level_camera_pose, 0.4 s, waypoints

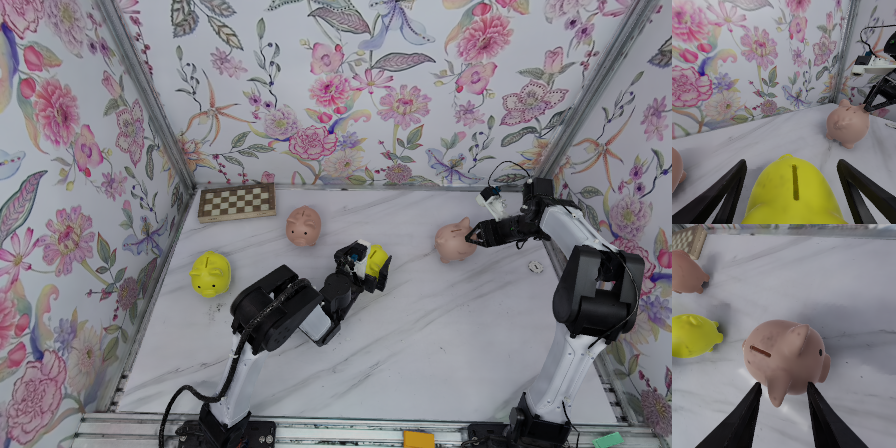R 362 780 595, -51 78 37, 83 35 43, 47. L 81 774 542, 51 -2 86, 86 -1 -51, 93. Camera 884, -1 77 64, 100 1 0
R590695399449578537583535543047 L520694386551498586586499449093

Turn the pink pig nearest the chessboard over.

R590694398449578537583535543027 L520694385551498586586499449094
